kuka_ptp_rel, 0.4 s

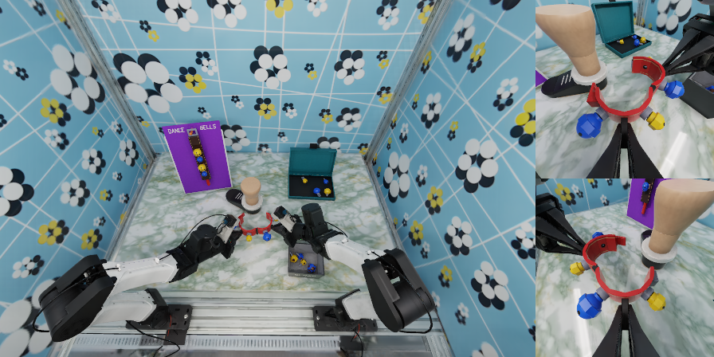R joints 24 79 30 10 -33 -23, 278 -80 99, 37 76 -53, 89 -45 -2, 8. L joints -43 74 21 24 1 -1, 255 59 96, 62 -61 -50, -69 -73 4, 8. Camera -110 -53 880, 63 1 -78, 1 -100 0

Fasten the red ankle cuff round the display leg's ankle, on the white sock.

R: PTP_REL {A1 0.13, A2 -0.32, A3 -0.20, A4 -0.13, A5 0.28, A6 0.08}
R: GRIP(0.0)
L: PTP_REL {A1 -0.30, A2 -0.13, A3 -0.07, A4 -0.02, A5 -0.39, A6 -0.15}
L: GRIP(0.0)
